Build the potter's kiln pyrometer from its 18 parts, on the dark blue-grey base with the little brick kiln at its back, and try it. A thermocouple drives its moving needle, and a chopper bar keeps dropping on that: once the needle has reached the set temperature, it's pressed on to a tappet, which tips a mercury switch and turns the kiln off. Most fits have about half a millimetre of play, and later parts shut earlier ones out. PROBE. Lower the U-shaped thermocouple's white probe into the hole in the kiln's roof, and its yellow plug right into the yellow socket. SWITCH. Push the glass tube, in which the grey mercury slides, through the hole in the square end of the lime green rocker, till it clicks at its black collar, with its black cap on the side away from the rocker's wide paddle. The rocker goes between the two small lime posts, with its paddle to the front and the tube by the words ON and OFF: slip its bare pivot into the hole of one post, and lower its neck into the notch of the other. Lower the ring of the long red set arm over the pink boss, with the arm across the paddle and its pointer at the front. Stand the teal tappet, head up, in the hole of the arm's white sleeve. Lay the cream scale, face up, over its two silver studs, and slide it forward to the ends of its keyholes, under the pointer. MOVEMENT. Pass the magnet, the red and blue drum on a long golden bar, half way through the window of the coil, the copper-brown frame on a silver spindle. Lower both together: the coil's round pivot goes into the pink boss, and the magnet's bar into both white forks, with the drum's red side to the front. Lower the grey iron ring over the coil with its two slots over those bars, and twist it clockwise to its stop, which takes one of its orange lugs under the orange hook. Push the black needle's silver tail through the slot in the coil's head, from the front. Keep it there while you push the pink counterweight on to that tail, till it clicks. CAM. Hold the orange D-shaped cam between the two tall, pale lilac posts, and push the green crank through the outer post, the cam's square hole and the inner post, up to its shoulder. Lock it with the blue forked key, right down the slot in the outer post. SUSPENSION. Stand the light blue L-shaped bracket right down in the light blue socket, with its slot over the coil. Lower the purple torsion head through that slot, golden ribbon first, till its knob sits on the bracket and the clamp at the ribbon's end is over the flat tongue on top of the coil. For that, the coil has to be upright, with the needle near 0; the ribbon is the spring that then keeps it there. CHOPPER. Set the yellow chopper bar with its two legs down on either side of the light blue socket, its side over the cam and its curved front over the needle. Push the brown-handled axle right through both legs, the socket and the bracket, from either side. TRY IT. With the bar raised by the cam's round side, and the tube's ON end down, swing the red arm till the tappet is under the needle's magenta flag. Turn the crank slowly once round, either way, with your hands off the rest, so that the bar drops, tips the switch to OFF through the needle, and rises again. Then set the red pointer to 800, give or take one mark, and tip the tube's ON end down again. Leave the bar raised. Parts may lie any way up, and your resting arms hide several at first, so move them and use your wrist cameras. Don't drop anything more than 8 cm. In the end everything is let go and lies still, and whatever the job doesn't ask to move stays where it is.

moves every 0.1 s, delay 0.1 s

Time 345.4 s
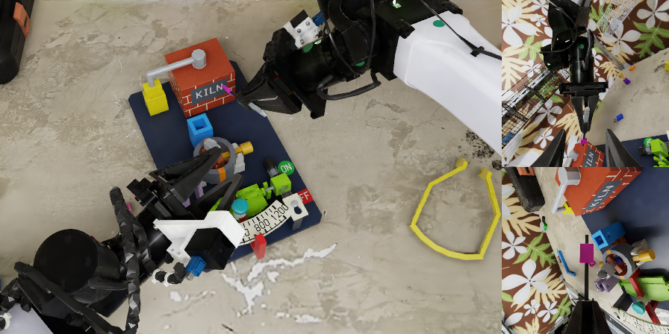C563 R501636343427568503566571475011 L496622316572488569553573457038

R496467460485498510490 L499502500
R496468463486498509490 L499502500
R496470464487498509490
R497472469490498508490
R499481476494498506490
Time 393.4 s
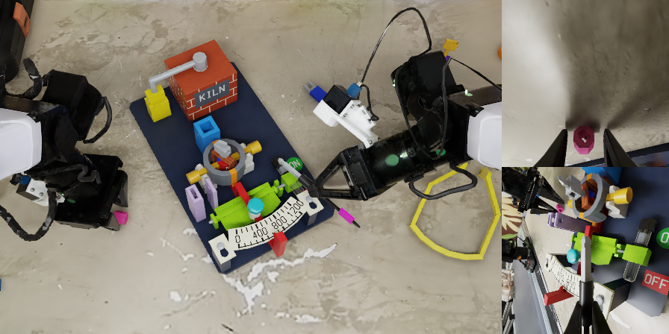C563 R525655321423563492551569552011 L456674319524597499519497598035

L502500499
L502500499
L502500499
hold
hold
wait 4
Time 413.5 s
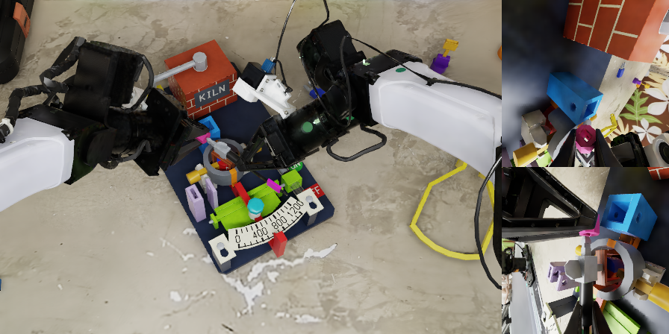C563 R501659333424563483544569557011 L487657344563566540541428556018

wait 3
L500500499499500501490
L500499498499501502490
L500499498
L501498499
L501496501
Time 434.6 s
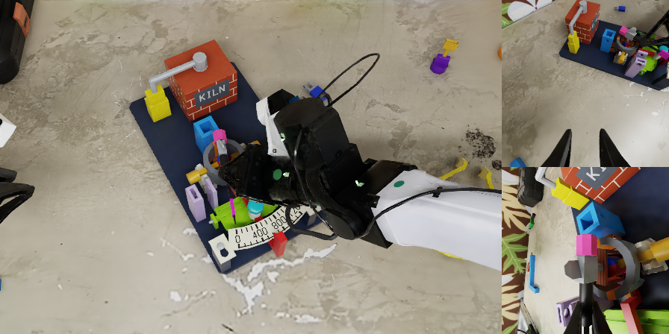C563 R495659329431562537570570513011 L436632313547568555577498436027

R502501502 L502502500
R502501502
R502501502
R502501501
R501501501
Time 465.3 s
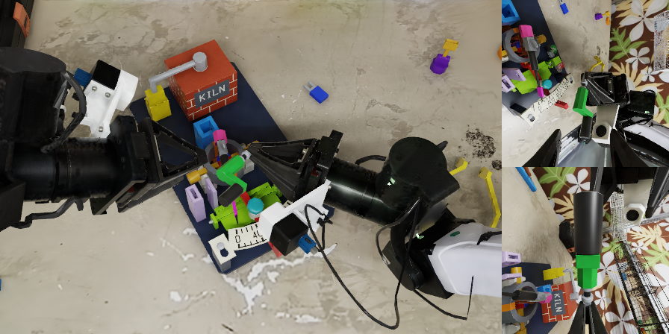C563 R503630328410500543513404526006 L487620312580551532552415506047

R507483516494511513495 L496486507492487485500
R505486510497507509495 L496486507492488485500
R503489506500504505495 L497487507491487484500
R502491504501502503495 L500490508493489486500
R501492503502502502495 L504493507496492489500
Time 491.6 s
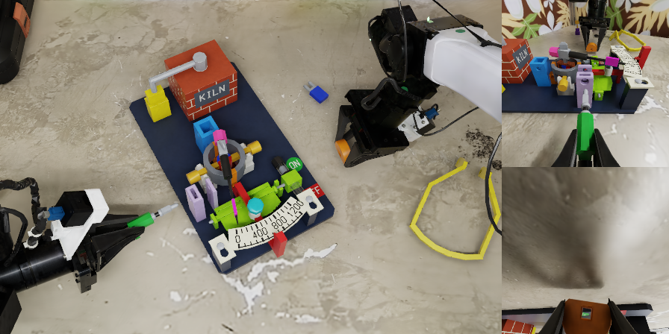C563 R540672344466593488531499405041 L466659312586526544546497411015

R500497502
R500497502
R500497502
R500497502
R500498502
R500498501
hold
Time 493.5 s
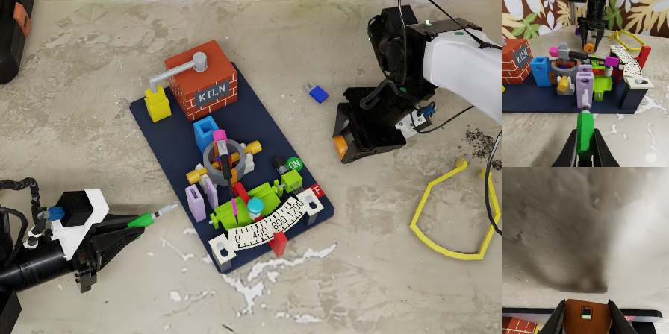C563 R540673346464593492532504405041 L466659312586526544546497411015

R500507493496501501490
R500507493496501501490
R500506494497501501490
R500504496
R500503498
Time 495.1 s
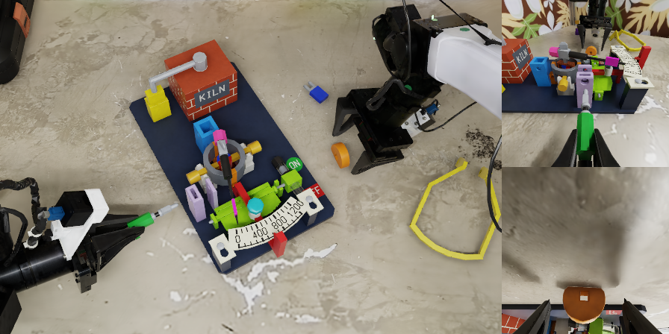C563 R542672344465593488540503408070 L466659312586526544546497411015

R503471500518473494500
R500472500519472494500
R499474500519472493500
R499476502519472493500
R500477504519473493500
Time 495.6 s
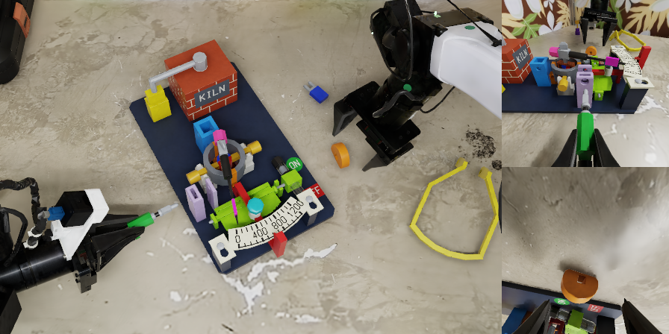C563 R543668343473596493565512425070 L466659312586526544546497411015

R500476503518473493500
R500476503517474493500
R500476504517475494500
R500476503517474494500
R500475503517474493500
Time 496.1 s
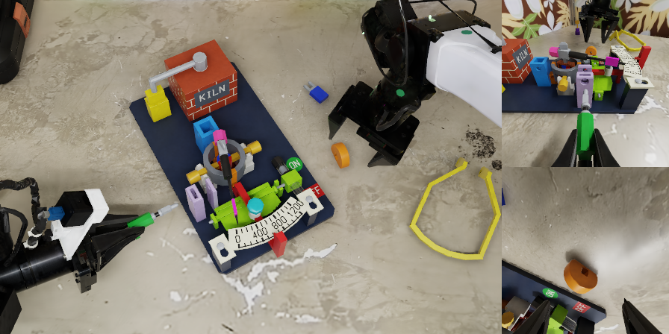C563 R543666342480598498583516446070 L466659312586526544546497411015

R499474504517473493500
R498473504518473492500
R499474504517473492500
R500475503517473492500
R500474504517474492500
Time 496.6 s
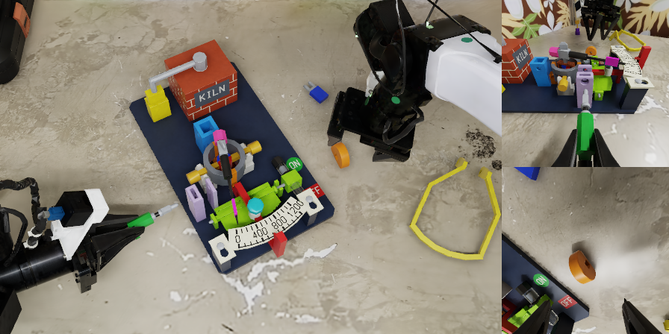C563 R544663341486599505596515475070 L466659312586526544546497411015

R500475504517474491500
R499474505517474491500
R498474506517473491500
R498475507517474491500
R498476508517475491500
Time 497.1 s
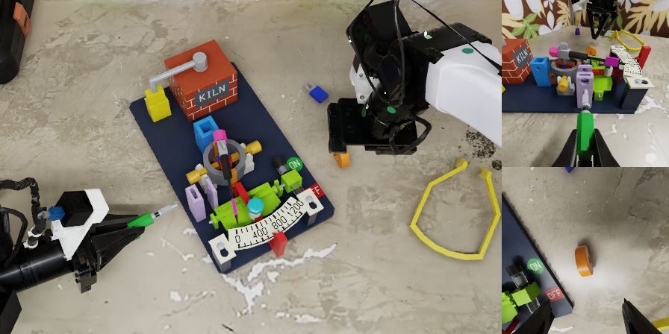C563 R544661341493599514599506508070 L466659312586526544546497411015

R498482508514481494500
R498486508511488496500
R498489508509493498500
R498490507508495499500
R497492507507496500500
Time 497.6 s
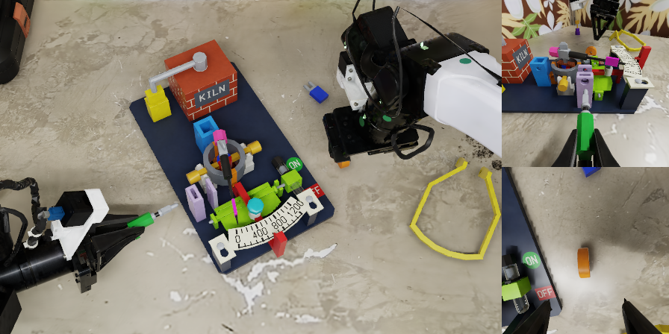C563 R544661341496598519597499525070 L466659312586526544546497411015

R497493506506497500500
R496490507506497500500
R497489507506497500500
R497489506506497500500
R497489506506498500500
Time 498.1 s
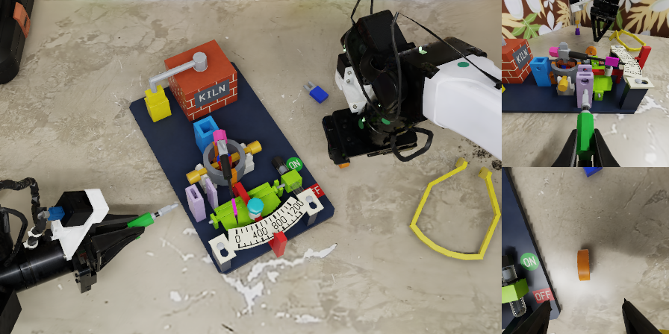C563 R544662342495598520596499526070 L466659312586526544546497411015

R497489505505498500500
R497489505505498500500
R497489505505498500500
R498490504504499501500
R499490504504499501500
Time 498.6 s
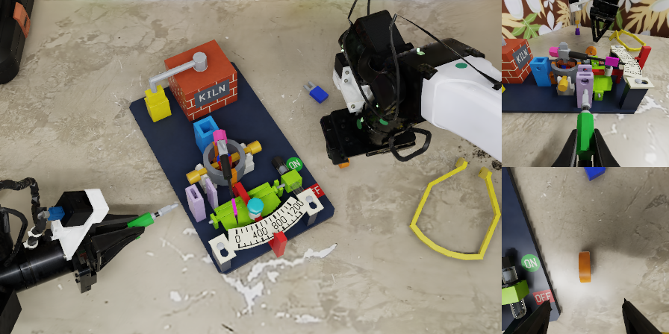C563 R544662342496597522596498528070 L466659312586526544546497411015

R500492503
R500495502
hold
hold
hold
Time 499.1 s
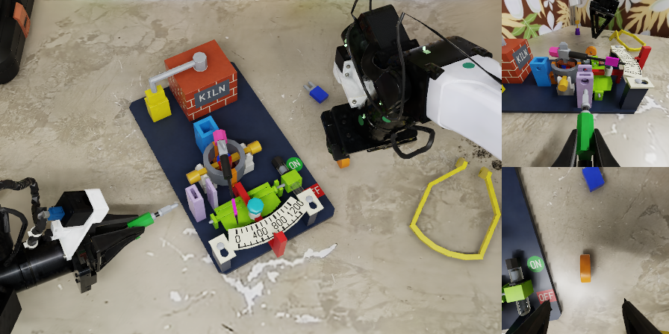C563 R543659343494597525596498529070 L466659312586526544546497411015

R498508504501497500469
R495515508502494501469
R495516507501494501483
R496521505500497501500
R498525504
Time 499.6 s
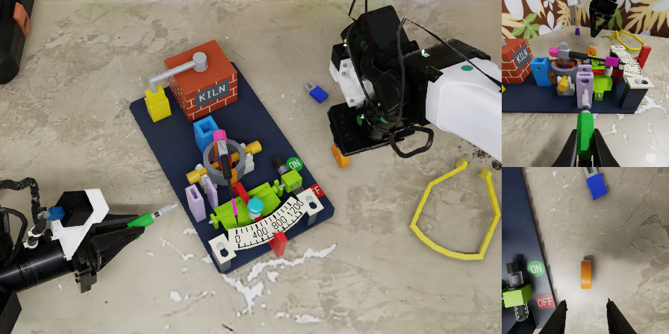C563 R543660345493595529595497532041 L466659312586526544546497411015

R499529502497500500500
R499529502496500500500
R499524501496501500500
R500522500496501500500
R501522498496501499500
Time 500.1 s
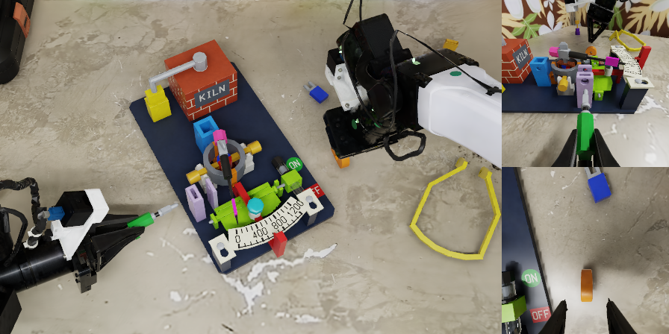C563 R542664347492595530594497533041 L466659312586526544546497411015

R502525497495501499500
R503526496494501498500
R502525496494501498500
R502521496495500499500
R502517497496501499500
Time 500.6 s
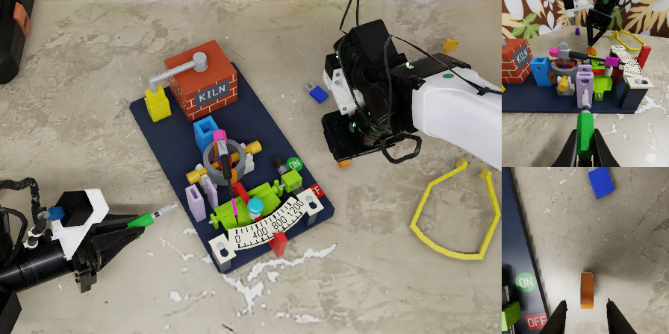C563 R542667347493596528594497533041 L466659312586526544546497411015

R502516497496501499500
R502515497496501499500
R502515496496501499500
R502514496496500499500
R501509497
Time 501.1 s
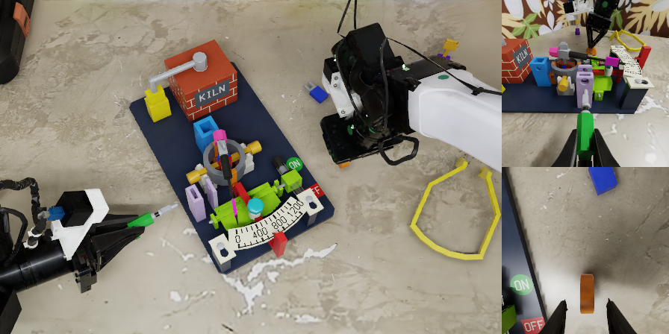C563 R542669347494596527594497533041 L466659312586526544546497411015

R500504499
hold
hold
hold
R500499500500500501460
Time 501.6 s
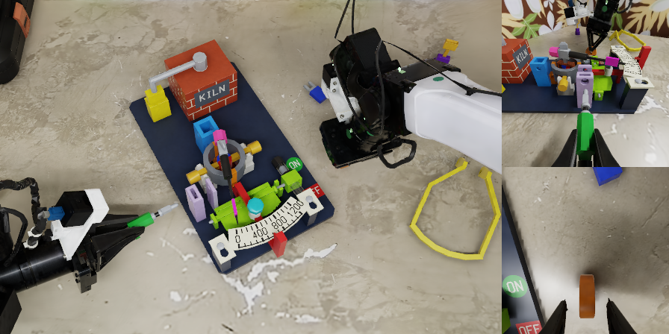C563 R542671346495597525594497533041 L466659312586526544546497411015

R500499500500500500460
R500499500500500500482
R499499500500500500488
R500499500500500500488
R500499500500500500488
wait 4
R501484496499500500490
R502468493497500500490
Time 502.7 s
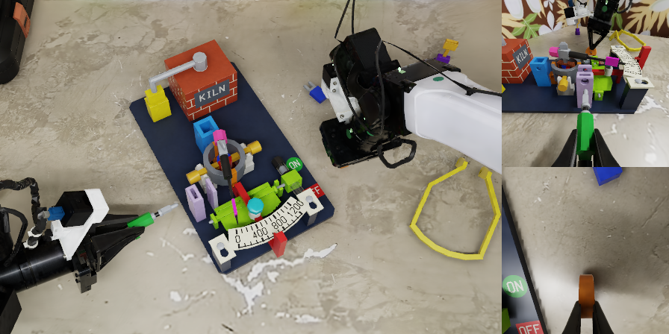C563 R542671346495597525594497533013 L466659312586526544546497411015

R500447492497501500490
R497429493
R480430493
R465439492501501500490
R456458487500499500490
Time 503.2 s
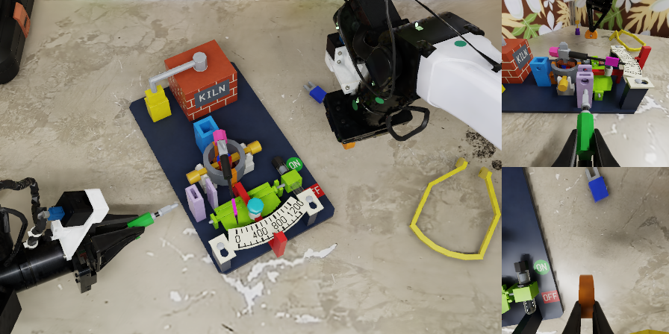C563 R542656346495597523595497532013 L466659312586526544546497411015

R457474484499498499490
R465489484497499497490
R468492485497500497490
R466487486499499498490
R464484484
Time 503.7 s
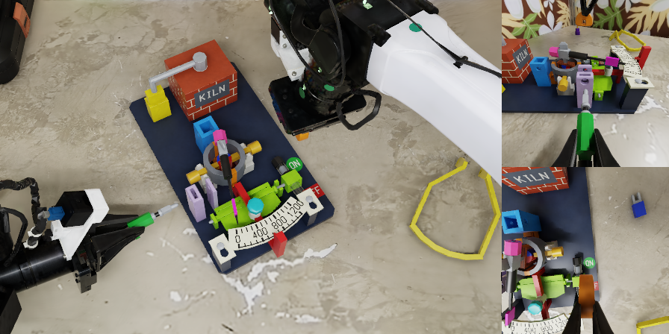C563 R522643342492597524592499538013 L466659312586526544546497411015

R476487489500500499490
R477490487500500499490
R477491484500500498490
R470489481501499499490
R475491485
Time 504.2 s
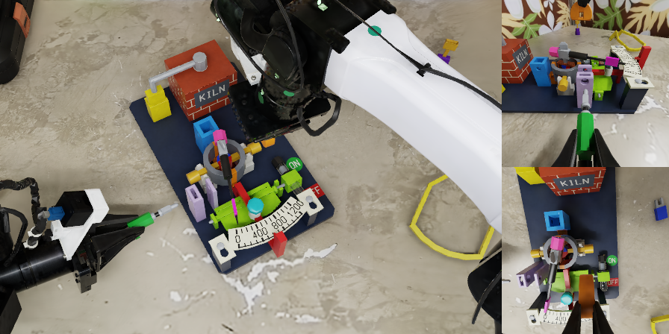C563 R508637336490597523591499542013 L466659312586526544546497411015

R476492483500499499490
R476493483500500499490
R470492480501499499490
R477495482
R480505484499499497490
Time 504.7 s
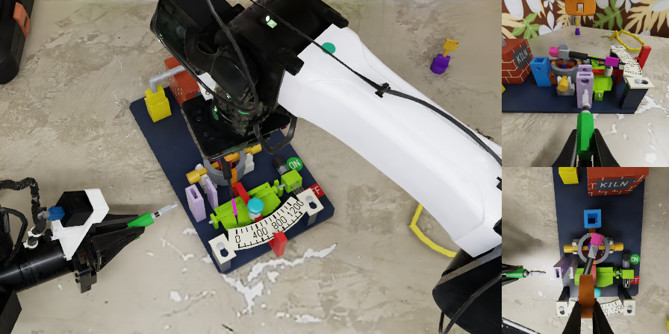C563 R496634328487596523588500547013 L466659312586526544546497411015

R486514491499500496490
R485519495499500496490
R489517497499500497490
R491513497
R495509499
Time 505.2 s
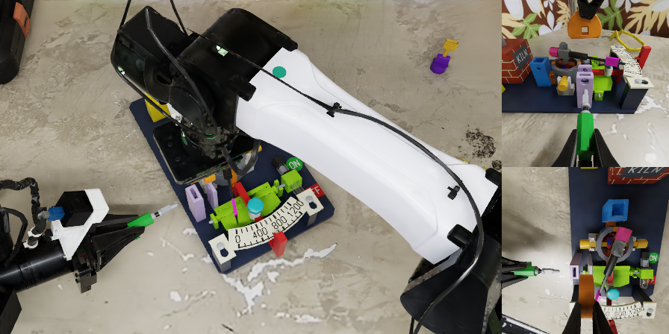C563 R490640324491598519587498549013 L466659312586526544546497411015

R497509501502501500490
R499509500
R498504501502500501490
R498503501
R498500502503500502490
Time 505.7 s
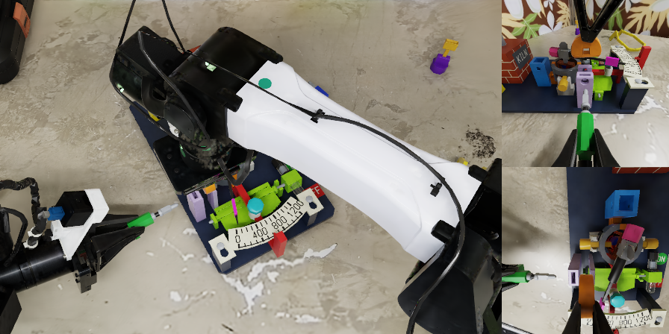C563 R490646323493598518587497549013 L466659312586526544546497411015

R498500501503499502490
R498496501503499502490
R498492501503500502490
R498489502503500503490
R498489501503500502490
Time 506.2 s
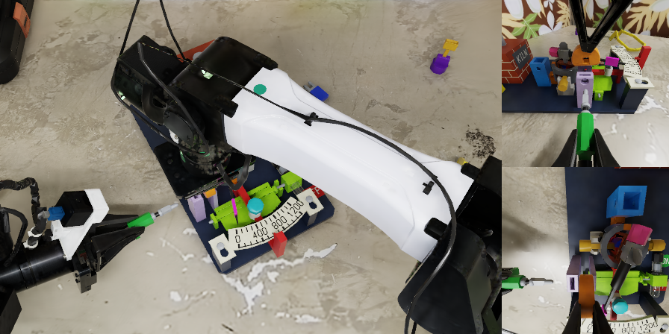C563 R490649323494598517587497549013 L466659312586526544546497411015

R498489501503500502490
R498489501503500502490
R498489501503499502490
R499489501503500502490
R499489501503500502490
R499491501502500502490
R499495501
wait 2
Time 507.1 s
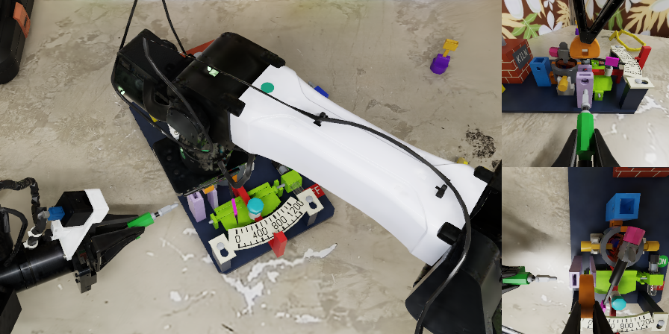C563 R490646323492598519587498549013 L466659312586526544546497411015

hold
R500502501
R500502500
R500503500
R500503500
R500503500
R500503500
R500503500
R500503500
R500503500
R500503500
R500503500
R498506502502500501490
R497509503503500502490
R497510502503500502490
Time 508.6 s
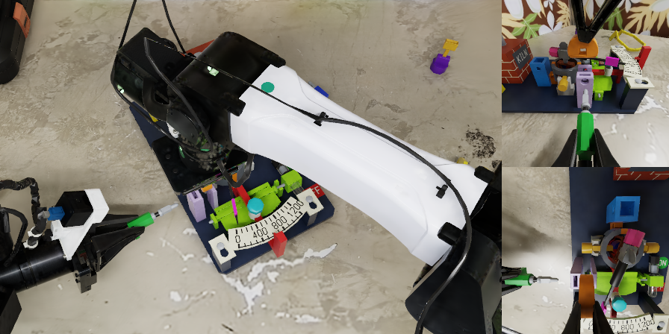C563 R489645324491598520587498549013 L466659312586526544546497411015

R500505500503500501490
R501499499503500502490
R503498497503499501490
R504498495
R503495496
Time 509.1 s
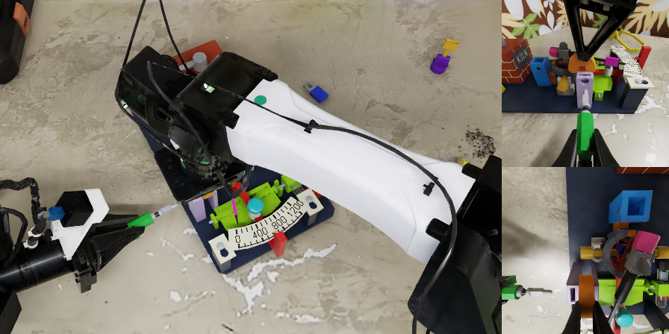C563 R489652324492598521587497549013 L466659312586526544546497411015

R502492497
R502490498
R502490497
R503491497
R503491497
